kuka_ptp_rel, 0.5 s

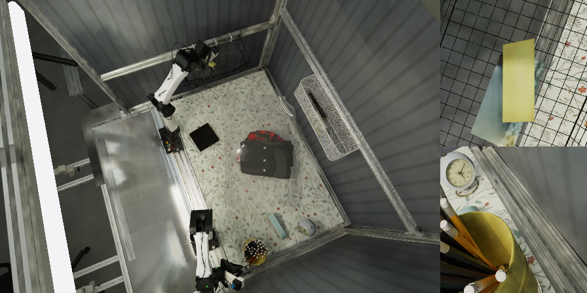R joints -109 68 51 -76 -64 -74, 95 -510 203, 87 -26 -43, -41 -87 -29, 21. L joints 24 94 125 -87 -13 13, 307 482 356, 39 42 -82, 32 -90 -31, 69. Camera 103 -252 1375, 11 27 -96, 93 -37 0

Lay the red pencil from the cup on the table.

R: PTP_REL {A1 0.03, A2 0.11, A3 -0.35, A4 0.38, A5 -0.21, A6 0.43}
R: GRIP(20.0)
L: PTP_REL {A1 0.82, A2 1.02, A3 0.45, A4 -0.17, A5 0.34, A6 0.18}
L: GRIP(70.0)
